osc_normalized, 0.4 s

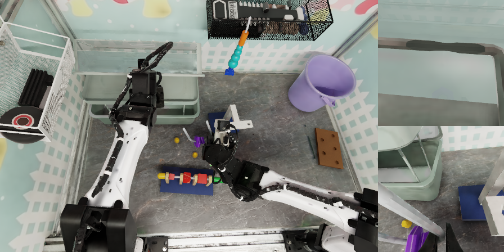R 363 51 120, 85 17 -49, 11 -98 -15, 9. L 508 268 191, 76 5 -64, 6 -100 0, 44. Camera 127 179 750, 40 -8 -91, -4 -100 7

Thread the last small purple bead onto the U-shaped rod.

[0.000, 0.000, 0.000, 0.000, 0.000, 0.000, 1.00, 0.000, 0.001, -0.002, 0.000, 0.000, 0.000, 0.08]
